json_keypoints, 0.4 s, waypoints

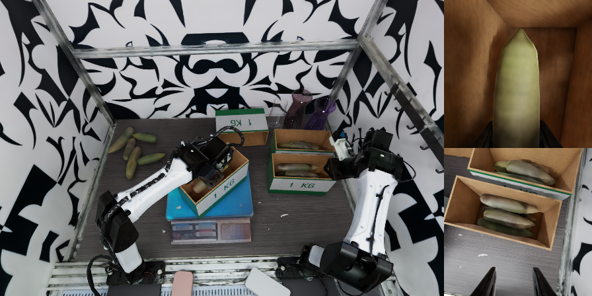R 267 -385 271, 48 8 -87, 17 -99 0, 36. L 293 29 191, 33 -10 -94, -71 -68 -18, 41. Camera -117 -9 959, 57 -1 -82, -3 -100 -1
{"right": {"points": [208.7, -394.9, 375.8, 262.1, -357.6, 271.3, 271.3, -412.5, 271.2]}, "left": {"points": [252.9, 41.2, 303.6, 271.1, 8.4, 185.6, 314.9, 50.0, 196.7]}}

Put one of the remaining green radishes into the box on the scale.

{"right": {"points": [208.9, -395.1, 375.7, 262.0, -357.4, 271.1, 271.3, -412.7, 270.9]}, "left": {"points": [250.4, 44.1, 257.2, 286.1, 21.4, 144.4, 300.3, 35.0, 148.0]}}
